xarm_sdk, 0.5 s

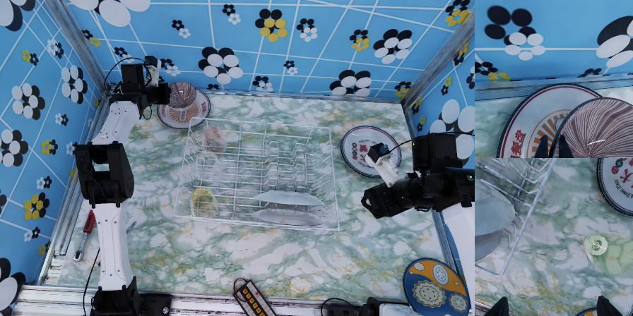R 264 -292 223, 27 10 -96, 42 -91 2, 70. L 669 306 99, 74 -29 -61, -17 -95 25, 9. Camera 10 39 865, 47 1 -88, 5 -100 1
right.set_servo_cartesian([264.2, -292.1, 223.2, 178.6, -16.9, 25.2])
right.set_gripper_position(642)
left.set_servo_cartesian([668.9, 306.1, 98.9, 158.0, -49.0, 7.0])
left.set_gripper_position(87)

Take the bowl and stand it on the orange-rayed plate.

right.set_servo_cartesian([252.5, -292.0, 217.0, 180.6, -13.9, 24.8])
right.set_gripper_position(644)
left.set_servo_cartesian([670.9, 308.1, 104.7, 157.5, -49.7, 8.2])
left.set_gripper_position(0)
